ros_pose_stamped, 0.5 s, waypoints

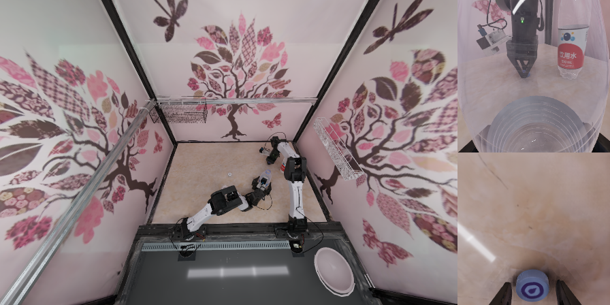R 498 -280 20, 6 7 -100, 79 -61 1, 45. L 298 -187 65, 83 -55 -10, -55 -83 -2, 80. Camera -126 63 894, 64 0 -77, -1 -100 -1
right_pose: {position: {x: 0.4980, y: -0.2799, z: 0.0196}, orientation: {x: -0.896, y: -0.442, z: -0.045, w: 0.018}}
right_gripper: {position: 0.0450}
left_pose: {position: {x: 0.2984, y: -0.1866, z: 0.0651}, orientation: {x: 0.709, y: -0.220, z: 0.644, w: 0.185}}
left_gripper: {position: 0.0804}

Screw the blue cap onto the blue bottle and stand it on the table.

right_pose: {position: {x: 0.4959, y: -0.2800, z: 0.0166}, orientation: {x: -0.896, y: -0.442, z: -0.039, w: 0.021}}
right_gripper: {position: 0.0141}
left_gripper: {position: 0.0509}
